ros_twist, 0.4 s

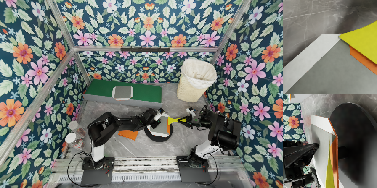R 244 -250 114, 30 87 -40, -12 -38 -92, 7. L 269 -108 89, 41 -68 -60, -86 -51 0, 0. Camera -146 42 898, 64 -2 -77, -2 -100 1

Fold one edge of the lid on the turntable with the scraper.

right_twist: {linear: {x: -0.007, y: 0.007, z: 0.001}, angular: {x: -0.08, y: -0.07, z: 0.04}}
right_gripper: {position: 0.000}
left_twist: {linear: {x: 0.020, y: -0.034, z: 0.091}, angular: {x: -0.28, y: -0.17, z: 0.00}}
left_gripper: {position: 0.000}
